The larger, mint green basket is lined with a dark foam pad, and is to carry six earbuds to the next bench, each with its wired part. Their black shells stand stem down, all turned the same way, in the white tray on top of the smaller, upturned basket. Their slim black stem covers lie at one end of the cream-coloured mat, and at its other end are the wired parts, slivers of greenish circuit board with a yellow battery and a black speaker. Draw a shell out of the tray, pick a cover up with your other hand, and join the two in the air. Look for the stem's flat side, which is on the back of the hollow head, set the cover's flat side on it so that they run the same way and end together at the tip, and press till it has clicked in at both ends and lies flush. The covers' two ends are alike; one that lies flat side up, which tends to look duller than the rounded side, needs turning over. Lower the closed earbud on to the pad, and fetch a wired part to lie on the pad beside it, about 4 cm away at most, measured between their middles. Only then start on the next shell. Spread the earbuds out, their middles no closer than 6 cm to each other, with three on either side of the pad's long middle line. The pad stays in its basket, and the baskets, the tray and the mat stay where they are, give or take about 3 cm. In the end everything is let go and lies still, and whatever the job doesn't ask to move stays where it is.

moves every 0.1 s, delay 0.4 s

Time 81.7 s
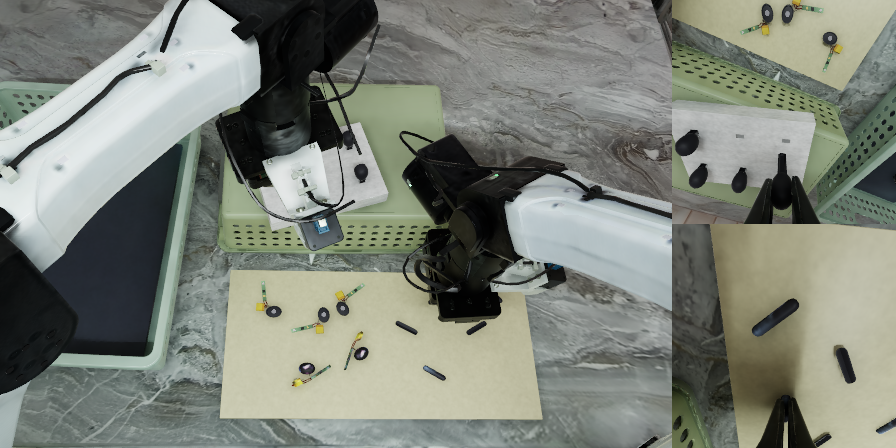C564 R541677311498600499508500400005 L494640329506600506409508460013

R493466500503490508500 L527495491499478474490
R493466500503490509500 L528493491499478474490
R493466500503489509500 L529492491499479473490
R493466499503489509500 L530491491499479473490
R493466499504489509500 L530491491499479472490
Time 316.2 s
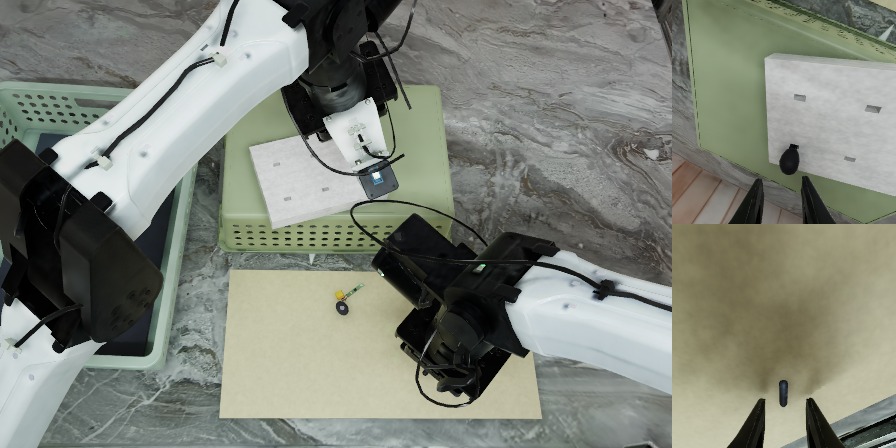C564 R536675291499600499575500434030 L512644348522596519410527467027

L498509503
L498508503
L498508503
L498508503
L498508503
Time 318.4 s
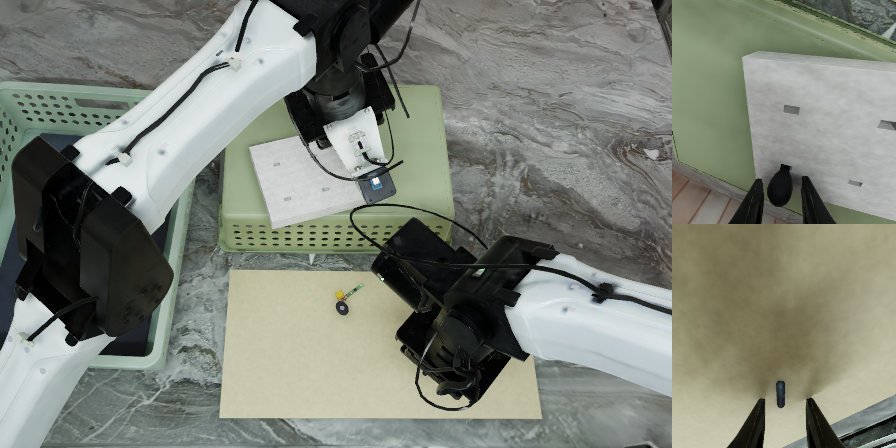C564 R536676290499600499575500433030 L512649350519597518409524466027

R499506502 L499503498
R499506501 L499503499
R500505501499501500476 L500503499500500501473
R500504501499500500476 L500503499500500501473
R500504501499500500489 L500502500500500501486
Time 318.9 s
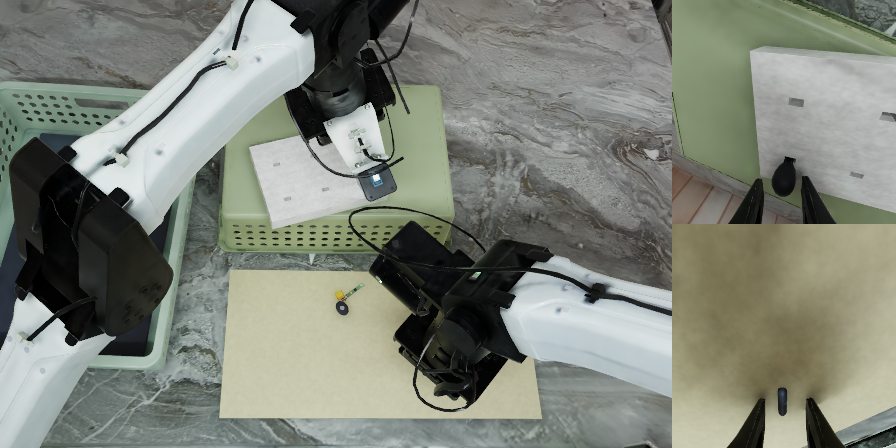C564 R536677290499600500574500433030 L512648350520596518409525466027

R500504501 L500502500500500501486
R500504500 L500501500500500501486
R499504500
R499504500 L500496500501500500490
R500504501 L500491500502500499490
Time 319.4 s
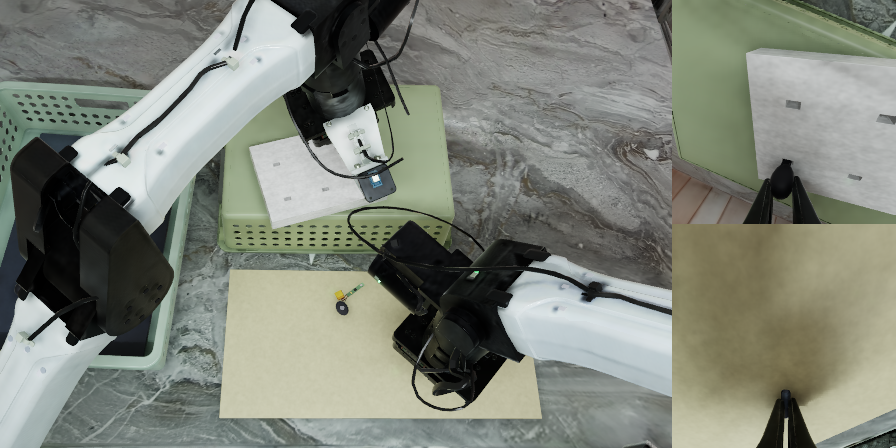C564 R536677290499600500574500433005 L512648350519596518409525466014

R500504501 L499490500
R500504501 L499487500503500498490
R499504500 L499484500503500498490
R499504500 L499482500504500498490
R500504500 L499479500504500497490
R500504501 L499476500505500497490
R500504501 L499476500505500497490
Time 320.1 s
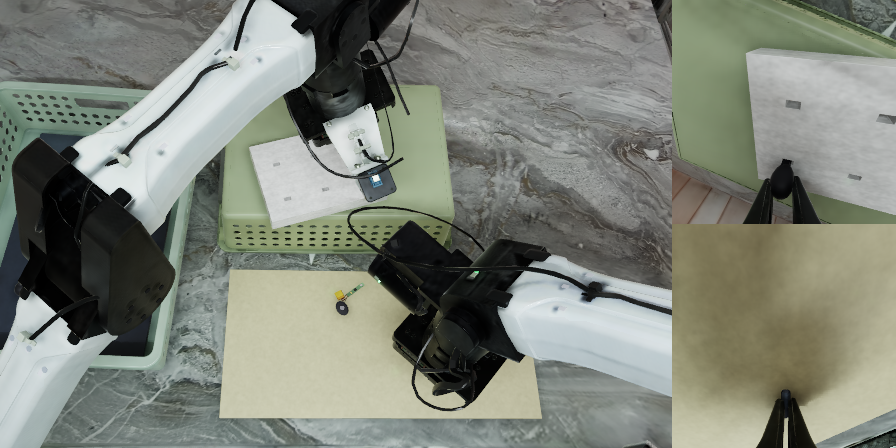C564 R536677290499600500574500433005 L512648350519596518409525466014

R500504501 L500476500504500497490
R500504500 L500476500504500497490
R499504500 L500476500504500496490
R499504500 L501477500504500496490
R500504500 L501478499504500497490
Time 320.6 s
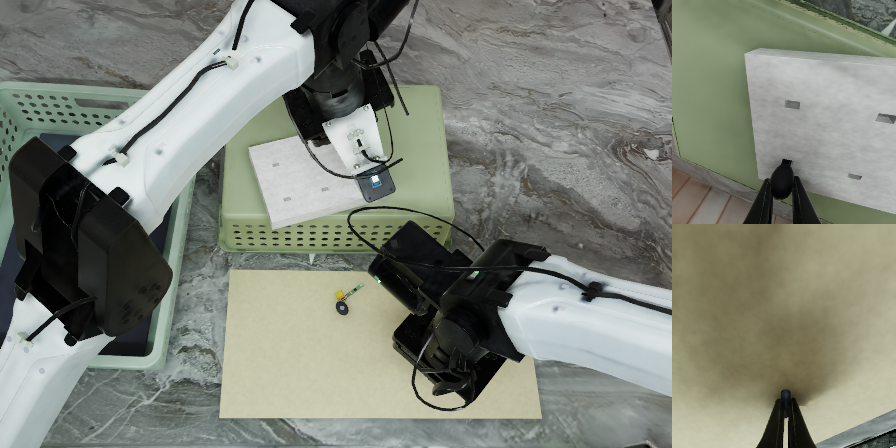C564 R536677290499600500574500433005 L511648350519596518409524466014

R500504501 L501480499503500497490
R500504501 L501486500502500498490
R500504501 L500493500
R499504500 L501498500
R499504500
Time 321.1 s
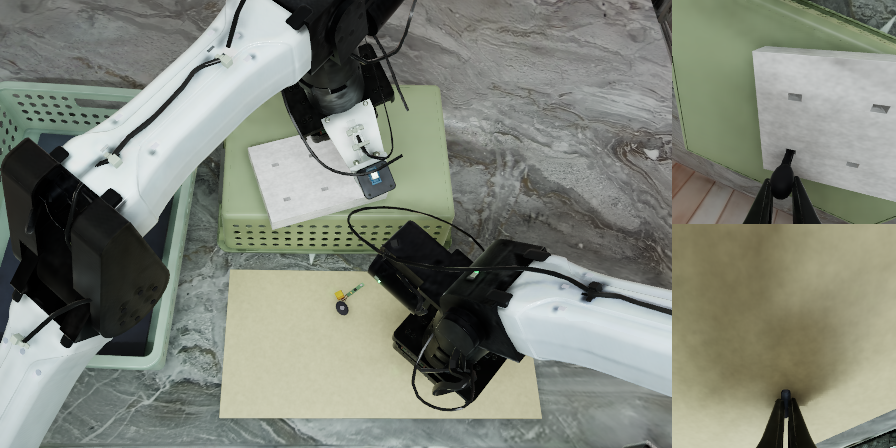C564 R536677290499600500574500433005 L511644350521596521410527466014

R499504500
R500504501 L501502500
R500504501 L500504500
R500504501 L500505500
R499504500 L500506500
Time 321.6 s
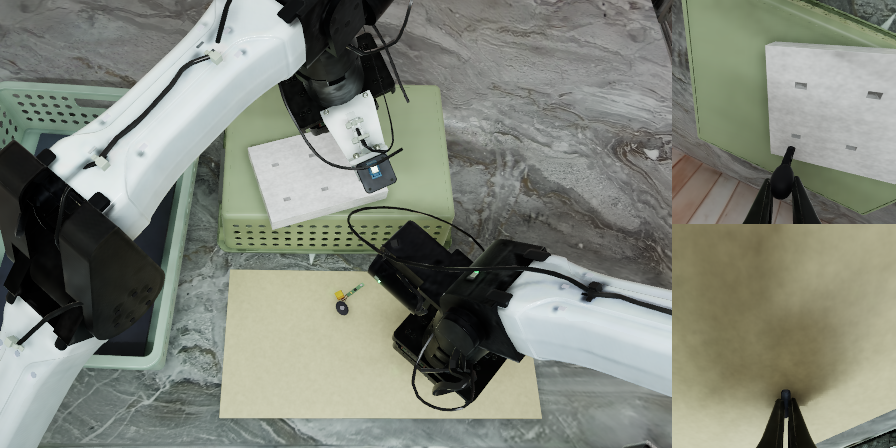C564 R536677290499600500574500433005 L511641350522595522410528467014

R499504500 L501506500
R499499500499501501500 L501500498500497497490
R500495501499502502500 L501495495500495494490
R500487502499503504500 L503493491499489488490
R500480503498503506500 L508481492500485481490
R501473506498504507500 L512478491500481476490
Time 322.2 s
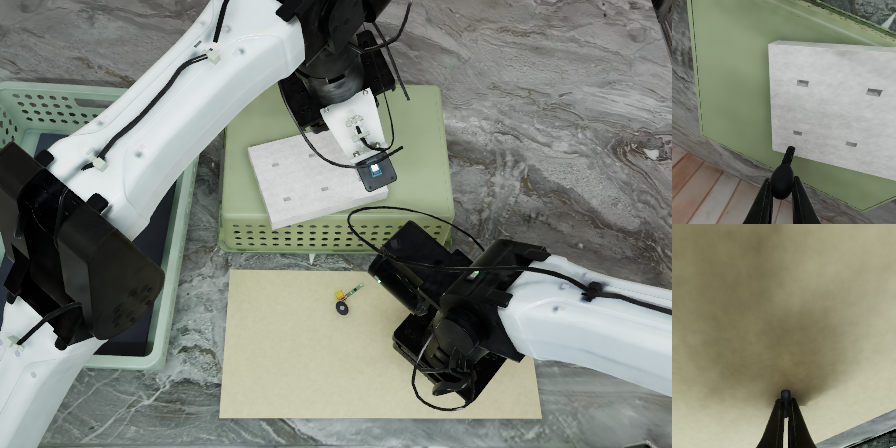C564 R536677290499600500574500433005 L511641350522595523410529467014

R500469510499504509500 L515480493500479474490
R500468513499502509500 L516484493499479474490
R501469512499501509500 L517484494499478474490
R502470512498501509500 L518483495499478473490
R502470512499500510500 L517482495499478473490
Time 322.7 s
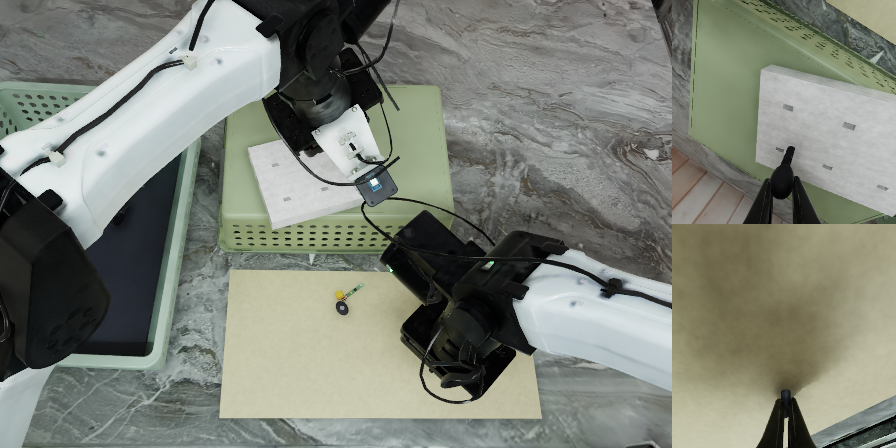C564 R537674292497600499571501429005 L509642344527594521419534453014

R501470512499500510500 L518481494500479473490
R501469512499500510500 L519480493500479472490
R500468513499500510500 L520480491500479472490
R501468513500500511500 L520480492499479472490
R501469512500501512500 L520480489500479472490
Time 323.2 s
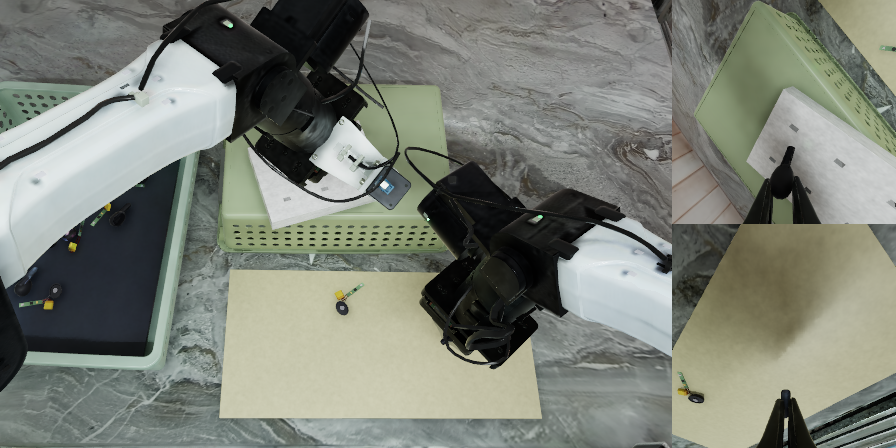C564 R539666297489599498565506425005 L510642340541587527444547432014

R501469512500501512500 L520480487500480473490
R500468512500501513500 L519484481500479473490
R500466513500501513500 L519485479501478473490
R500467513500501513500 L518488478501477473490
R500469512500501513500 L517489480502476472490
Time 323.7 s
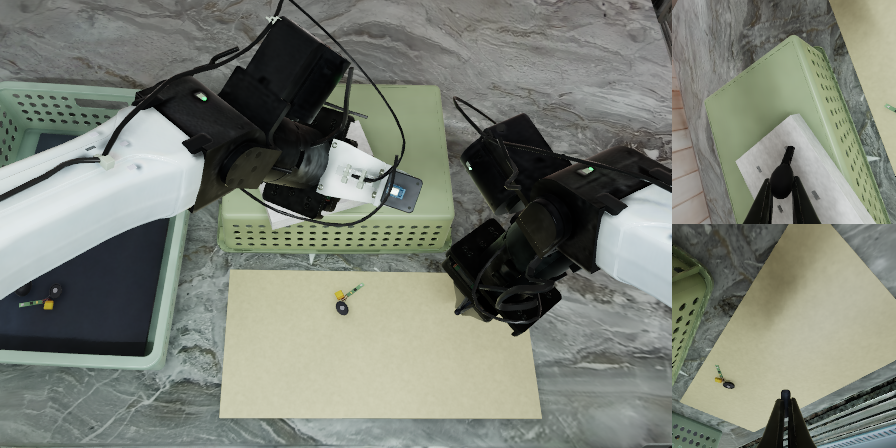C564 R542659303481598497560509421005 L513643333552578534474553419014

R496470509499501513500 L517489483502475471490
R493470506499501512500 L515489484502474471490
R485474499499499510500 L515488485502473470490
R480477493500498508500 L514487484502473469490
R476481488500499506500 L512487485502473469490
